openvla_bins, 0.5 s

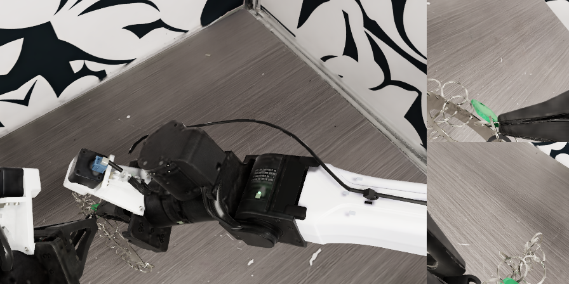R -138 89 561, -82 19 53, 13 -85 50, 2. L -164 109 538, 38 -34 86, 88 -13 -45, 17. Camera 753, 0 -50 -86

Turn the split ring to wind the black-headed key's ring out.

127 128 127 127 127 128 0 128 134 126 129 128 128 2
